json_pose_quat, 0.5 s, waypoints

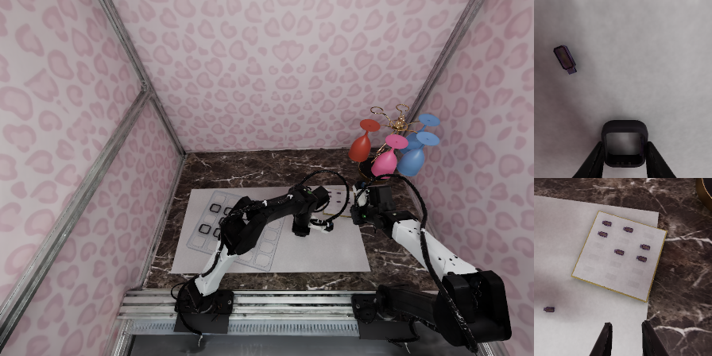R 315 -252 109, 57 13 -81, 21 -98 0, 27. L 269 -46 23, -2 -2 -100, -98 18 2, 37. Camera -117 36 887, 60 6 -79, 4 -100 -5
{"right": {"position": [0.315, -0.252, 0.109], "rotation": [0.033, -0.946, -0.102, -0.306], "gripper": 0.027}, "left": {"position": [0.269, -0.046, 0.023], "rotation": [0.016, 0.640, -0.768, 0.000], "gripper": 0.037}}

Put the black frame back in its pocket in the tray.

{"right": {"gripper": 0.030}, "left": {"position": [0.273, -0.017, 0.069], "rotation": [0.013, 0.636, -0.772, 0.000], "gripper": 0.000}}
